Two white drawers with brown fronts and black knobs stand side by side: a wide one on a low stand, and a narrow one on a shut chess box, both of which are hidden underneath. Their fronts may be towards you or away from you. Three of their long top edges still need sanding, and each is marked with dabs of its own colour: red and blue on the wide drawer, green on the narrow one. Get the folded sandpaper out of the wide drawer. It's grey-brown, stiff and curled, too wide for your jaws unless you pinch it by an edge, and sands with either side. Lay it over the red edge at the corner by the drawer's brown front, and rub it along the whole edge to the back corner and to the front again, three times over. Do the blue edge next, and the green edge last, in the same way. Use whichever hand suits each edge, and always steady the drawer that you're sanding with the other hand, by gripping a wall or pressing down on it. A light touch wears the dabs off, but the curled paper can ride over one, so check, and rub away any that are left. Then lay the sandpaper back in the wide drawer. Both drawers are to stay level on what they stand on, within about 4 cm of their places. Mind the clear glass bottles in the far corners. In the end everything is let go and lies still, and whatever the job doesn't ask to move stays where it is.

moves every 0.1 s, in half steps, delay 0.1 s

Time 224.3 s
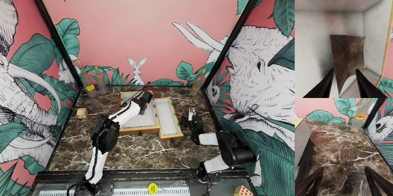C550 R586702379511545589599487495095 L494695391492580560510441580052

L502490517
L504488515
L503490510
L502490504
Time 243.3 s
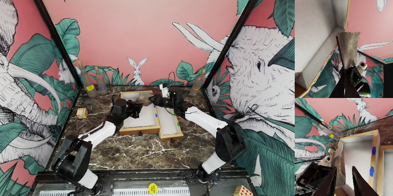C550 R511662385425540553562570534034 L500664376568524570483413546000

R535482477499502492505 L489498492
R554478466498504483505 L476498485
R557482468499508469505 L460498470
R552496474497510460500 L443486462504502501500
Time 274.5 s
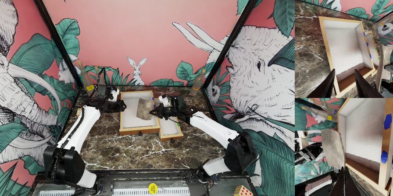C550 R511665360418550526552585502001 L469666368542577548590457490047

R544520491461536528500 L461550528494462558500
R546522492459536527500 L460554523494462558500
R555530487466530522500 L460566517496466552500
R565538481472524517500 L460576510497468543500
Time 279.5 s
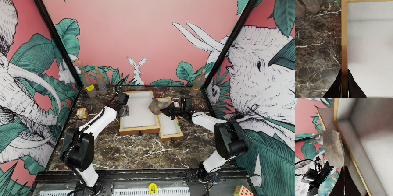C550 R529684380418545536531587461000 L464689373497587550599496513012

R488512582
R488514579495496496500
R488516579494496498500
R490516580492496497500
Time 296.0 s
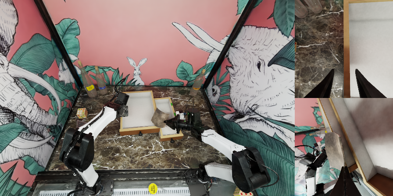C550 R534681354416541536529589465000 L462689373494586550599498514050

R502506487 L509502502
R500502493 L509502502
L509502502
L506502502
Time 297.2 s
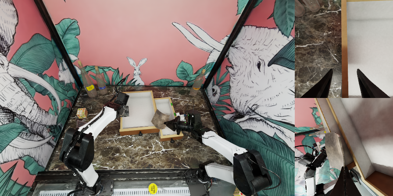C550 R534682352417542537528589463000 L464689373497587549599496513061

R500456503 L515436476499506502500
R501440508 L531434456498514503500
R504432511 L543436440496522505500
R515440514503500502500 L551446433492532507500
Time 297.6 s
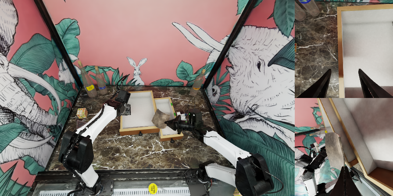C550 R534677351417542537529588463000 L467681371499587550599496509064

R525448514503500502500 L554456433491538508500
R535458514504500501500 L557468435490546510500
R538458513506498502500 L560474435489552512500
R539460512510498503500 L566476437489554512500
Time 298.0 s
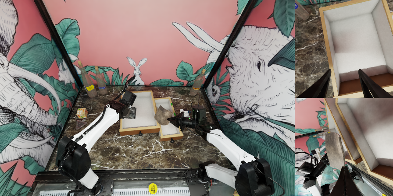C550 R538672354418542539527588462000 L477675362506588547600498491064

R540462513510498503500 L568478441490556510500
R540468510512496504500 L571482443490556510500
R542468511512496504500 L570490445490556510500
R543472510513496502500 L574496448489558512500
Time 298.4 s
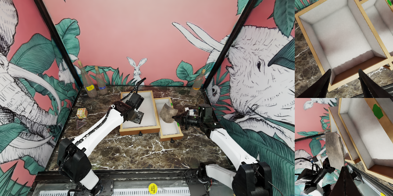C550 R546669356419541542526589463000 L489671353515590541594500465064

R543474510513494502500 L576508450488558513500
R541478509513494502500 L578518454485558514500
R541482509512494504500 L576522452485558514500
R542490507511494506500 L577520455485558514500
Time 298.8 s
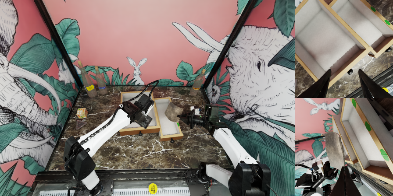C550 R554668357420539546525591466000 L501670347522592532580502440064

R542494507511496506500 L577522458488558513500
R542496504512496504500 L577524458488558513500
R539500502512494504500 L577530458488558513500
R540508497511494506500 L576532460486558515500
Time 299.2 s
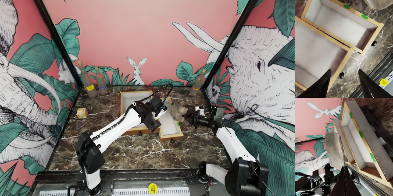C550 R562669359421537549523592468000 L515672342526594522561502421064

R538512496509494504500 L575536461485560514500
R536516492509494504500 L572540462485556514500
R532522487508494506500 L567546461486554512500
R529526482508494506500 L565554461488546513500
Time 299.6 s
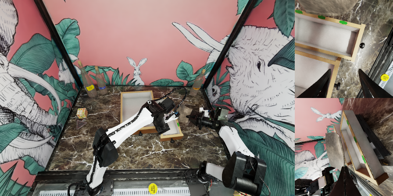C550 R569672359422535552523593471000 L528675339527596511538500408064

R524532478507494508500 L561560463489540512500
R516534472504494508500 L546574469490530510500
R513536470504494508500 L528586476491520508500
R504532468502494507500 L514588485492512507500
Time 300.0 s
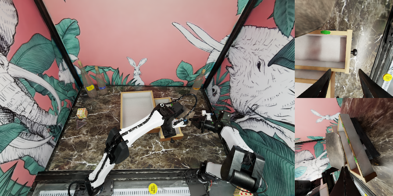C550 R574677357422534553523594473000 L538683335524597504522498402064

R497528468502494507500 L507590490495508504500
R492516474501494508500 L506574495496508502500
R493508480503496510500 L508556496497506500500
R489510474497496510500 L511528498500506497500
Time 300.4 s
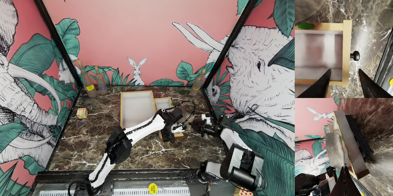C550 R574683352422535552524593473000 L538694334521598501520497402064

R484518468493498512500 L508522496498506499500
R484518465492498511500 L502520491496506502500
R486514469492498511500 L498520489495506504500
R490506477493500510500 L497520488495506504500
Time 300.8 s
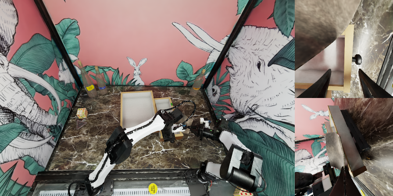C550 R572687348421536550522593470000 L539695335524597503520498402064

R490506480496500509500 L497520488495506504500
R492504481496500509500 L496518489495504504500
R492504484494500508500 L498514493496504502500
R494504485494500508500 L499510494
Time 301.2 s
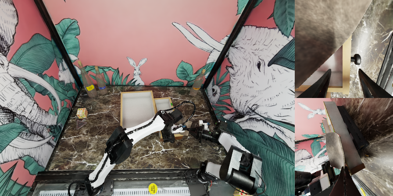C550 R571689345420536549521592467000 L539696334523597501518497402064

R494504485494500508500 L498510496
R494502485494500508500 L498508499
R495502486494500508500 L500504500
R496500489495500506500
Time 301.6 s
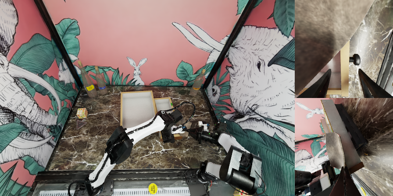C550 R570690344420536548521592466000 L539697334523597500517496402064

R496498492498500506500
R498496493498500506500
R498496493498500506500
R499496494498500506500
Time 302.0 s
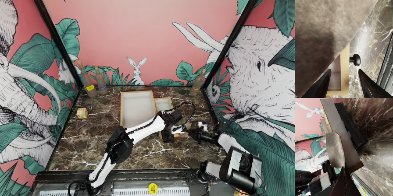C550 R570690344420536548521592465000 L539698334523597500517496402064

R499496494498500506500
R498496496498500506500
R497496498
R498496499
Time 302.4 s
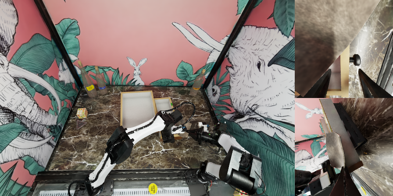C550 R570690343420536548520591465000 L539698334523597500517496402064

R498496499
hold
hold
hold
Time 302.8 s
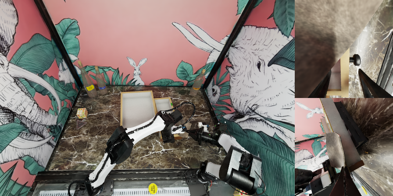C550 R570690343419535548518592465000 L539698334523597500517496402064

hold
hold
hold
R502504501 L500498500500500500460
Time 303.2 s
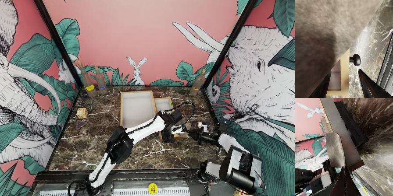C550 R570690343419534548518592464000 L539698334523597500517496402064

R502510501 L500498500500500500460
R502514501 L500498500500500500471
R502516501 L500498500500500500490
R502518501 L500500500500500500495
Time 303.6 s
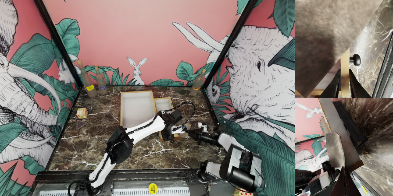C550 R570691343419534547517591463000 L539697334523597500517496401019

R502518501
R505510514502502497500
R508502526502504494500
R505500539500504493500
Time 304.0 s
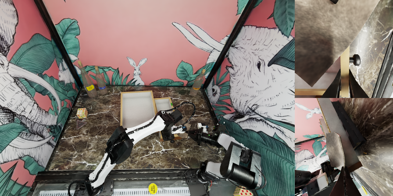C550 R570692343419533548516592464000 L539697334523597500517496401016

R504498548500504493500
R501496558500504493500
R502492567503506492500
R500490586503506492500
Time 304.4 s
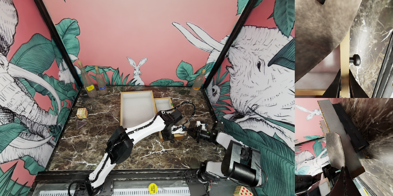C550 R569692348418533547516591463000 L539697334523597500517496401016

R501490601503506492500
R504490591506508492500
R501492594506508492500
R496494598506508492500
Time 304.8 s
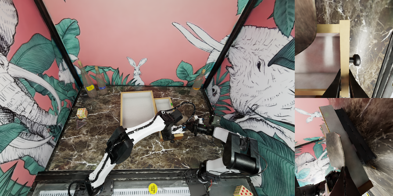C550 R568692358418534546516591461000 L539697334523597500517496401016

R493496608505506494500
R494498614506508492500
R495500612503508492500
R495502609503510492500
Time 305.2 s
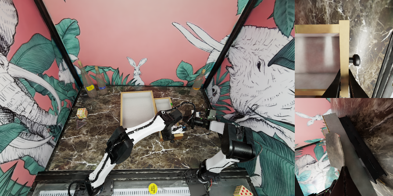C550 R565693372417533545515591461000 L539697334523597500517496401016

R492504610502510491500
R492506607500508493500
R490508603500508493500
R491512601498508493500
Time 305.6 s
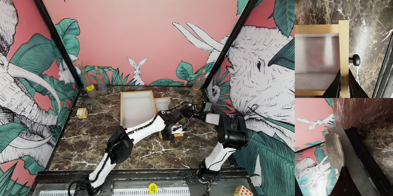C550 R564693387417534545516591461000 L539697334523597500517496401016

R489512600498508493500
R489516597496508492500
R487516596495508494500
R486516595495508494500
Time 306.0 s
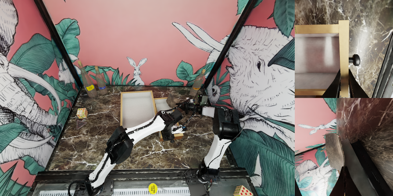C550 R562693401417534545516591461000 L539697334523597500517496401016

R487518593494508495500
R488516579496508495500
R490514563499508494500
R502494527508506493500
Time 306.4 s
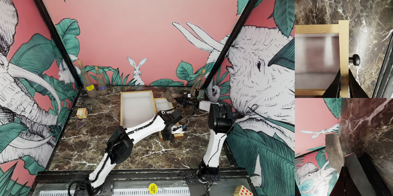C550 R560693414417534545516591462000 L539697334523597500517496401016

R514476501518506493500
R518480466518504493500
R517484438515504494500
R514486435512504494500
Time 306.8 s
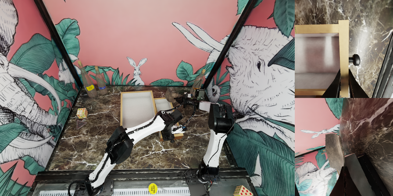C550 R561693411417533546517592464000 L539697334523597500517496401016

R511488433511502496500
R509490432511500496500
R510492427509500494500
R510496424506500495500
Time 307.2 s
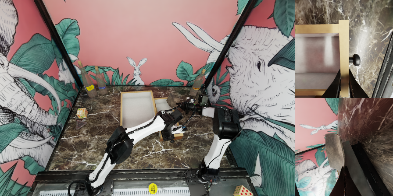C550 R563693399418533547516592464000 L539697334523597500517496401016

R508498420505500496500
R507500418502500497500
R507502415
R507502415
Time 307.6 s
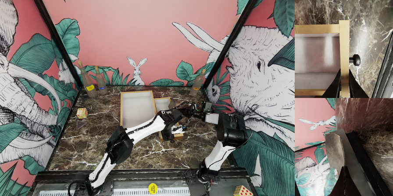C550 R565693386418532547516592465000 L539697334523597500517496401016

R506504419501500496500
R506504416
R505506414500500497500
R505508414
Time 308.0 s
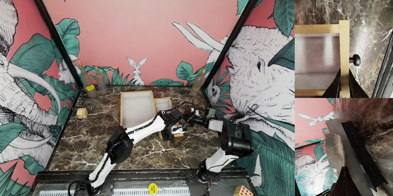C550 R566693372418532547516592465000 L539697334523597499517496401016

R504508412
R505508411497498498500
R502510421
R502508428
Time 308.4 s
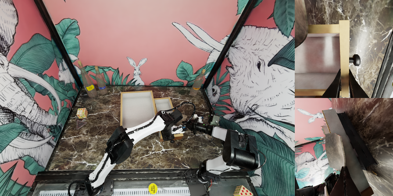C550 R568693360418532547516592465000 L539697334523597499517495401016

R500506434
R500504437500498497500
R499500442
R500496447
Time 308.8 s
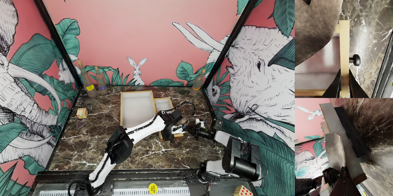C550 R569693351418532547516592465000 L539697334523597499517495401016

R500494450502498497500
R503492457502500497500
R506492462502502497500
R504502485498502496500
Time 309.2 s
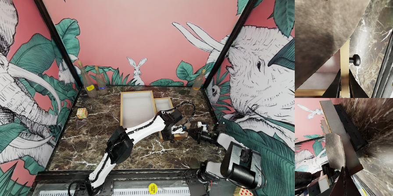C550 R570692345419533549517592466000 L539697334523597499517495401016

R501512506492502497500
R497510523494500495500
R498508536496500495500
R499502547499502494500
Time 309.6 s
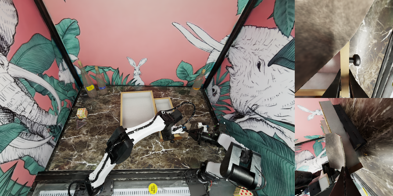C550 R570692344419533548516592463000 L539697334523597499517495401016

R501496558502504491500
R504490568504504491500
R504488574504506491500
R502492590503508492500
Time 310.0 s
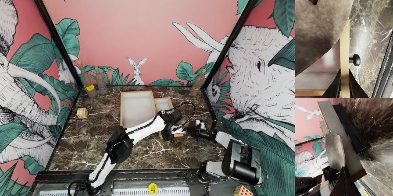C550 R569692350418534547516591462000 L539697334523597499517495401016

R497494600503508492500
R499494594505508494500
R499494600506508492500
R499494604506508492500
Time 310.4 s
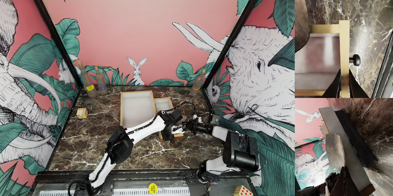C550 R567693361418534546516591461000 L539697334523597499517495401016

R496496605506506492500
R495498606506508492500
R495500606505508494500
R493502602505508494500
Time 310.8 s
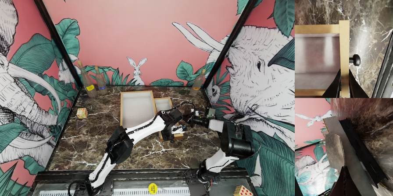C550 R565693374417534545516591461000 L539697334523597500517496401016

R491504604502508494500
R491506604500508493500
R492508597498508493500
R490512596498508493500
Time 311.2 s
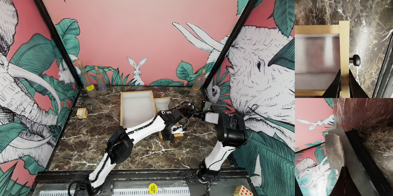C550 R563693389417534545516591461000 L539697334523597500517496401016

R487514596498508493500
R488514592495508494500
R490510583498508493500
R493508572498508493500
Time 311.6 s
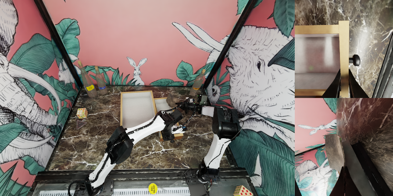C550 R562693402417534545516591461000 L539697334523597500517496401016

R494506564498508493500
R495504556499508494500
R494502548499508494500
R494502541499506494500
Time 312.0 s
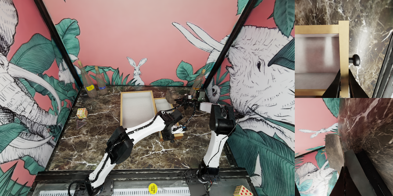C550 R561693410418534545516591461000 L539697334523597500517496401016

R498498536502506494500
R497494533504506495500
R500490530506506495500
R500488533506506495500
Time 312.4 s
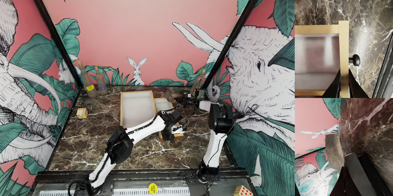C550 R561693413418535545517590461000 L539697334523597500517496401016

R500488533506506495500
R500492530506506495500
R499496524504506495500
R499500522504506495500
